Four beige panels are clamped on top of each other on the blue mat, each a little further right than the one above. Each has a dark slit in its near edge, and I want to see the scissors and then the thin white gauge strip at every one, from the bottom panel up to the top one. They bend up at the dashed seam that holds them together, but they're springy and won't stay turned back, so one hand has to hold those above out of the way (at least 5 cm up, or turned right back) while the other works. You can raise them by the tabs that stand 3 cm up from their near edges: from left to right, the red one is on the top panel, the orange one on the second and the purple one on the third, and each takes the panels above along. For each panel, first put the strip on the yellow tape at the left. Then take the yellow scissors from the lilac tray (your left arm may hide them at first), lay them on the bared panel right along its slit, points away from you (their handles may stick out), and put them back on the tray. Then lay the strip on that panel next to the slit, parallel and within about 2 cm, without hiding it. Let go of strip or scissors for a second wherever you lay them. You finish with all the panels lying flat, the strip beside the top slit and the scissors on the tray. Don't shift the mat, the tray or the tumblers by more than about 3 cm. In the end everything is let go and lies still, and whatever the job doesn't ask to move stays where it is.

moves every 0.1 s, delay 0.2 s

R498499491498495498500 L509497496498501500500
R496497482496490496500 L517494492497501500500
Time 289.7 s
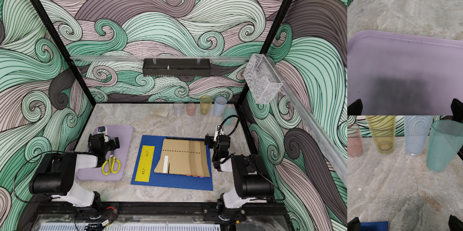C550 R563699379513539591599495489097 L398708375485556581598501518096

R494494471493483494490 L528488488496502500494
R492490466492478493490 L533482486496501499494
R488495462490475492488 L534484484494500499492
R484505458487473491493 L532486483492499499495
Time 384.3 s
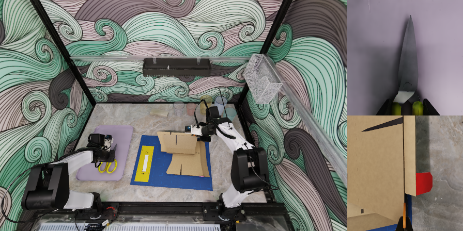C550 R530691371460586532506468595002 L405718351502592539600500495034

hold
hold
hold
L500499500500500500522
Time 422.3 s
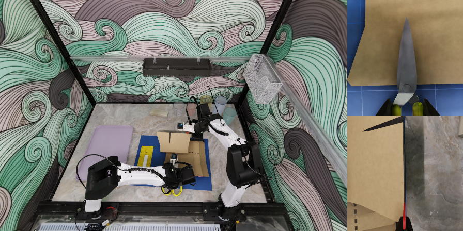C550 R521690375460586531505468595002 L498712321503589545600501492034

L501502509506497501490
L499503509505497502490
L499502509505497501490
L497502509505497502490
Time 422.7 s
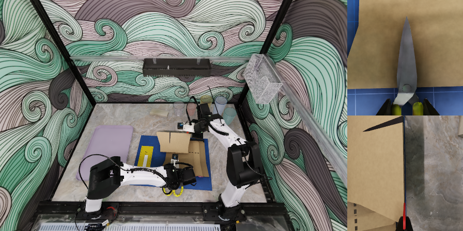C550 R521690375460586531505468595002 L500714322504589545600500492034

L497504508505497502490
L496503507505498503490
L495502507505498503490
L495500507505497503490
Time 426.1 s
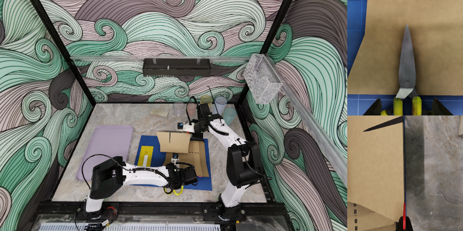C550 R521690375460586531505468595002 L499713324500587550600504495055

L499505499
L499506499
L499507499
L499508499
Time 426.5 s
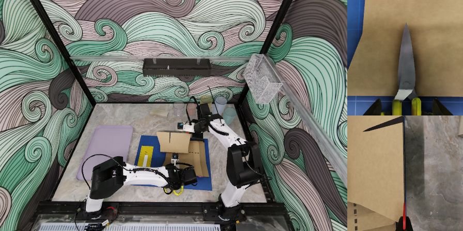C550 R521690375460586531505468595002 L499714324501587550600502495055

L499510499
L499509499
L498507499
L498504499
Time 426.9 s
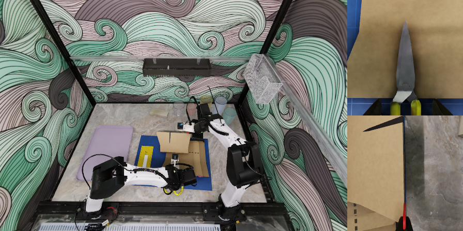C550 R521690375460586531505468595002 L499716324502586550600501495055

L497503499
L497503499
L497503499
L498502499
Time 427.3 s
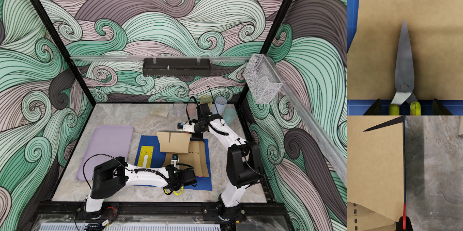C550 R521690375460586531505468595002 L500716324502586550600501495055

hold
hold
hold
L499501499499500500465
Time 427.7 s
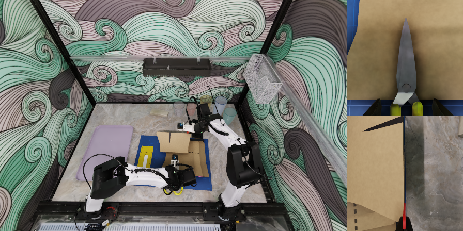C550 R521690375460586531505468595002 L499717324501586550600502494055

L499501499499500500465
L500500499499500500481
L500500499499500500487
L500500499499500500487
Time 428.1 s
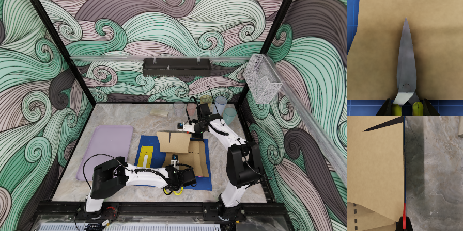C550 R521690375460586531505468595002 L499717324501587550600502494034

L500500499499500500487
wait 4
L500490498
L500480497
L495469497
L491459497
L482458501502499496490
L474462505503499495490
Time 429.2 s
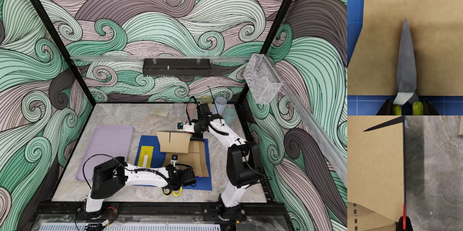C550 R521690375460586531505468595002 L497716323498588548600506494034

L462474507502499496490
L457484509
L459487509
L464486509503501496490
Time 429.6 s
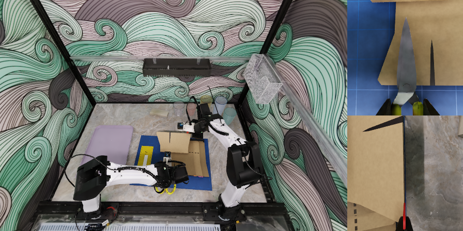C550 R521690375460586531505468595002 L484708323497588547600505495034

L467485510503502495490
L467485511503502495490
L467487512503501495490
L467488513503502495490
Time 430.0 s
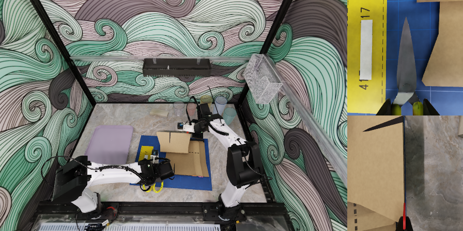C550 R521690375460586531505468595002 L469707325497589546600506496034

L468489514503502495490
L468489515503502496490
L469489516502503496490
L469490517502503496490
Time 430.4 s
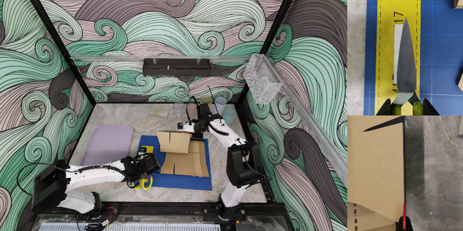C550 R521690375460586531505468595002 L455706328497589546600505497034

L468490518502504496490
L469491518502504497490
L470491520503505497490
L472491521503505497490
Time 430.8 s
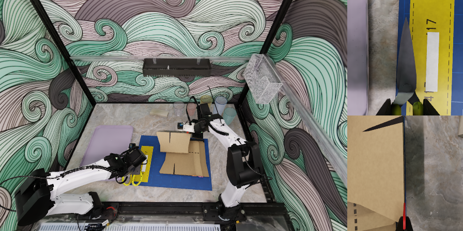C550 R521690375460586531505468595002 L441705332497590543600504499034

L472491523503506497490
L473491525503506497490
L473491527503507497490
L473491528504507497490
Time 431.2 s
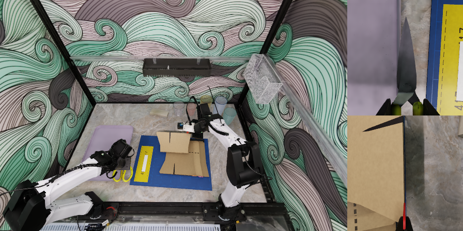C550 R521690375460586531505468595002 L430704336497591541600503500034

L473490529504508498490
L474489531505508498490
L474488534505508498490
L473485538507507498490
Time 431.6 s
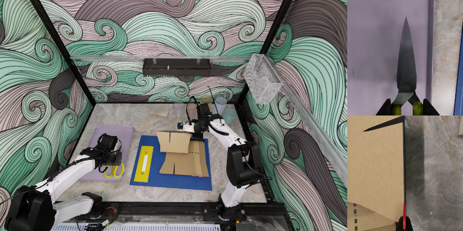C550 R521690375460586531505468595002 L417706340498593536600502501034

L477492538509507498490
L482500535509507499490
L491499528509506499490
L497503524510505499490
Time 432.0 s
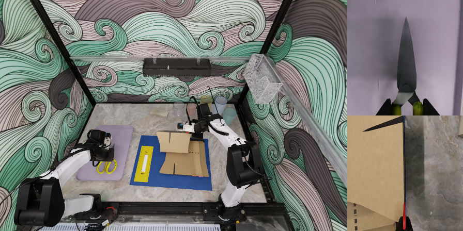C550 R521690375460586531505468595002 L406708346499595532600501499034

L500504521510504499490
L501509518509503500490
L500508516508501500490
L500504517509501500490
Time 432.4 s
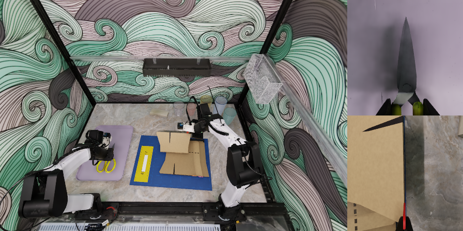C550 R521690375460586531505468595002 L405713348501594533600500495034

L500501518509500500490
L500498518509500500490
L500499516508500500490
L500499515508500500490
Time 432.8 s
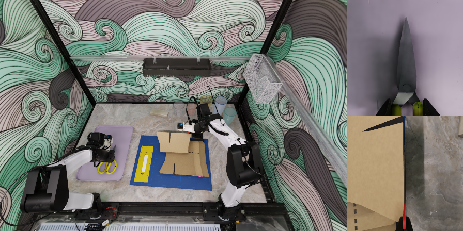C550 R521690375460586531505468595002 L405716348501594533600500495034

L500498515508500500490
L500498515507500500490
L500497515508500500490
L500496514507500500490
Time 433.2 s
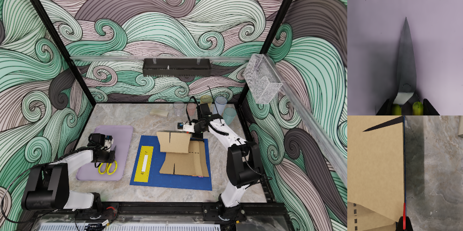C550 R521690375460586531505468595002 L405718349501594534600500495034

L500496512507500500490
L500495512506500500490
L500495512506500500490
L500495511505500500490
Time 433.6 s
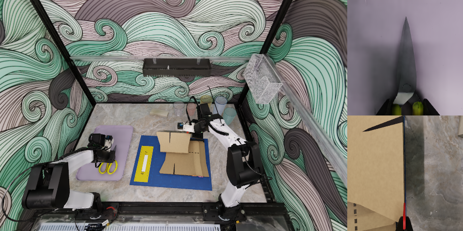C550 R521690375460586531505468595002 L405718349501593536600501495034

L500495511505500500490
L500495510505500500490
L501495509505500499490
L501496506503500499490
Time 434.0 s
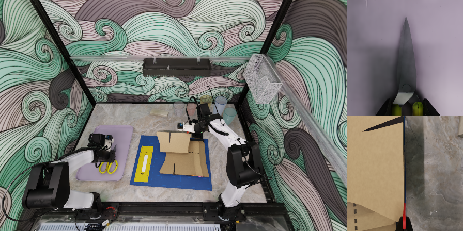C550 R521690375460586531505468595002 L405718351501593537600501495034

L501497503
L500498501
hold
hold
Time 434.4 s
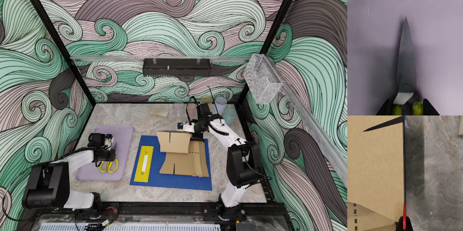C550 R521690375460586531505468595002 L405718352502592539600500495034

hold
hold
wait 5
L500499501501500501522
L500499501501500501522
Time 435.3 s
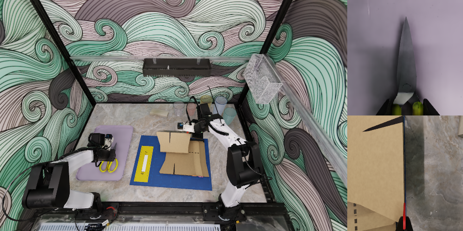C550 R521690375460586531505468595002 L405718352502592539600500495034

L500499501501500500516
hold
hold
hold
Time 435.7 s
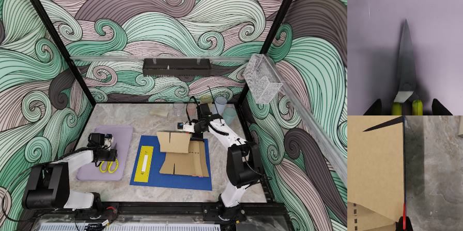C550 R521690375460586531505468595002 L405717352502592540600500495054

L500490500
L500480500
L503468499
L507464496
L518475488496500500500
L527487482493500500500
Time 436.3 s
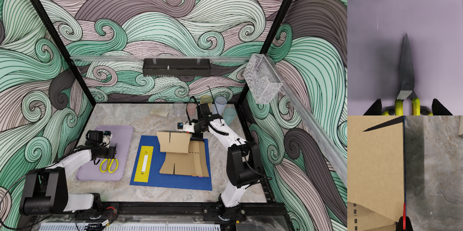C550 R521690375460586531505468595002 L405709355502590544600500495054

L535500478492499500500
L536505479493496500500
L536506482495495501494
L535506484497493501494
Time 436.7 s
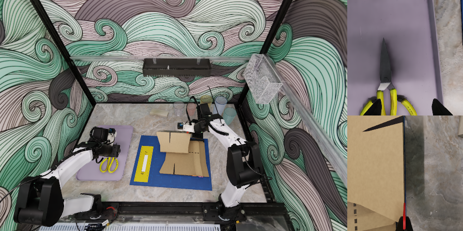C550 R521690375460586531505468595002 L418703351506590542599499489054

L533508485497493501495
L532509485497492501500
L531512486497492502500
L532514488497492502500
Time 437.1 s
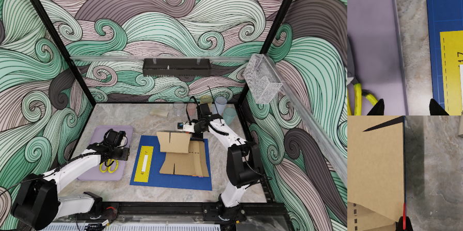C550 R521690375460586531505468595002 L432704347507591542599498488048

L532514490498492502495
L529513493500492502495
L519510497501493501500
L515509498501493501500
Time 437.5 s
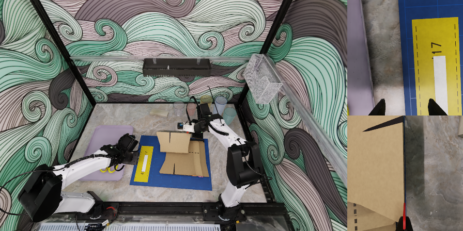C550 R521690375460586531505468595002 L443707343506592539599498489045

L513508499501494502500
L514509499501495502500
L512509498501496502500
L507508499501496503500
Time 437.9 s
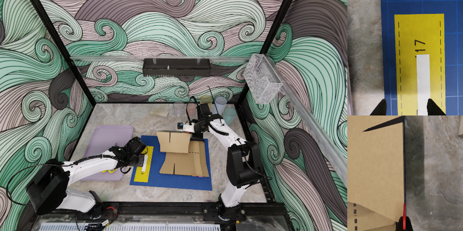C550 R521690375460586531505468595002 L450709341506592540600497492044

L505506500500496503500
L504506500500497503500
L504507499500497503500
L504508498500498503500
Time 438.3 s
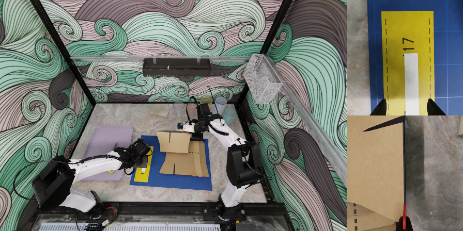C550 R521690375460586531505468595002 L454710341506591540600496493044

L504508498500498504500
L502507499500498504500
L499506500500497504500
L496505500500497504500
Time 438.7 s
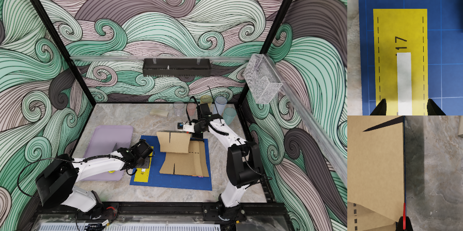C550 R521690375460586531505468595002 L457711340506591540600496493044

L495505500500498504500
L495505499500498504500
L495505499500498504500
L496505499500499503500
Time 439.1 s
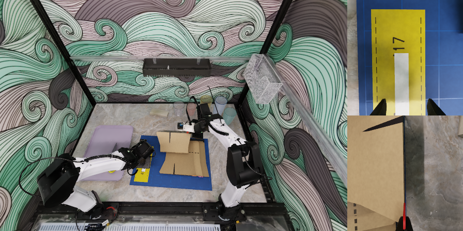C550 R521690375460586531505468595002 L457712340506591540600496494044

L496503499
L497502499
L498502499
L498502499
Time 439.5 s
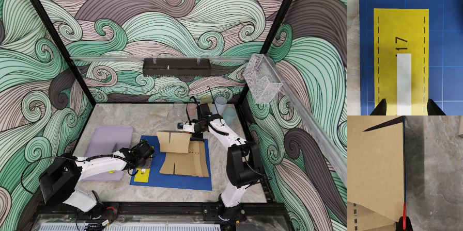C550 R521690375460586531505468595002 L457712341504591541600498495044

L498502498
L498502498
L498502498
L498501499
L498501499
L499501499
L499501498
L499501498
L499501499
hold
L499507500
L499512500
L500513501
L503511503
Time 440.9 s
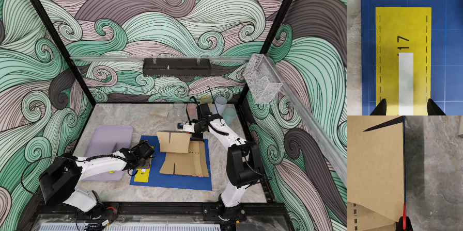C550 R521690375460586531505468595002 L456713340502592540600499495044

L505508505
L506508506
L505508505
L504507505
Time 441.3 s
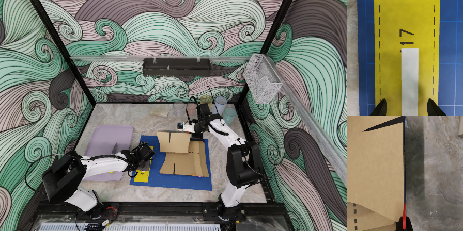C550 R521690375460586531505468595002 L455717339501592539600501495044

L504506505
L504504505
L504503505
L504503505
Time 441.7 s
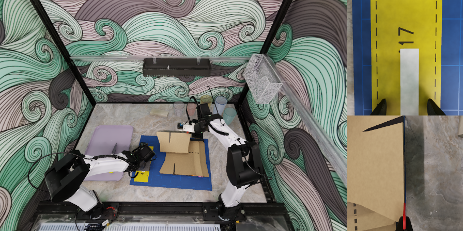C550 R521690375460586531505468595002 L455719339502592539600501495043

L504503505
L504503505
L504503505
L504503505
L504503505
L504504505501501499481
L504504505501501499481
L502504504501501499483
L502504502500500499493
L501504502500500499492
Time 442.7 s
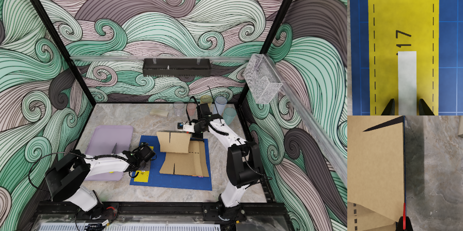C550 R521690375460586531505468595002 L456719340502591540600500494024

L501504501500500499495
L501504501
L501504501
L501504501
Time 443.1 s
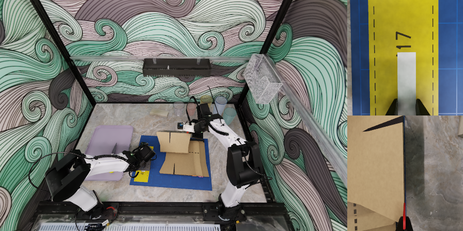C550 R521690375460586531505468595002 L456719340502591541600500494019

L501504501499500499506
L501504501
L501504501
L501504501
L501504501
L502493501
L501483501
L504470500499500499504
L508458500
L519456500
L525461497
L533475492
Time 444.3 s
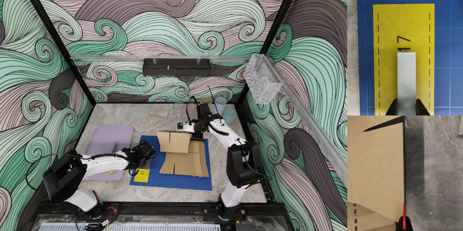C550 R521690375460586531505468595002 L458712342502591541600500494019

L536485491
L539493492499497501500
L539494494500496501500
L541492495501496500500
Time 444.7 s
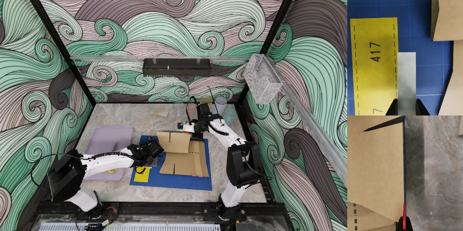C550 R521690375460586531505468595002 L470707340504592539600499491019

L542491496502496500500
L541492496502496500500
L537494496502496500500
L525495497501496501500
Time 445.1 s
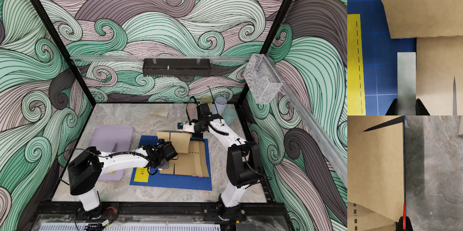C550 R521690375460586531505468595002 L485708338504592539600499491019

L517499498501496501500
L512502498501497501500
L511503498502497501500
L509504499
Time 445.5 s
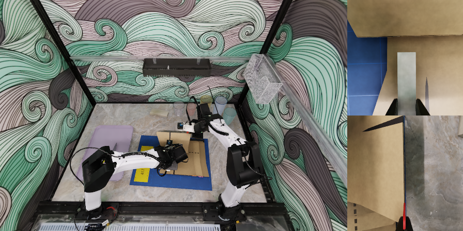C550 R521690375460586531505468595002 L493710337503592539600500493019

L508502500502498499500
L506501502502498498500
L505499502502498498500
L504501501
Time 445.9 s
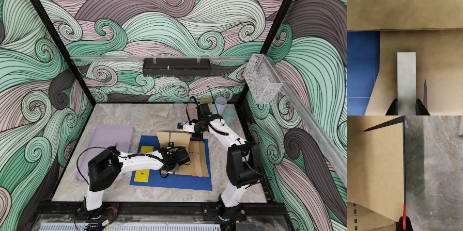C550 R521690375460586531505468595002 L494713337502592539600501493019

L502503500
L501503500
L499503499
L499503499
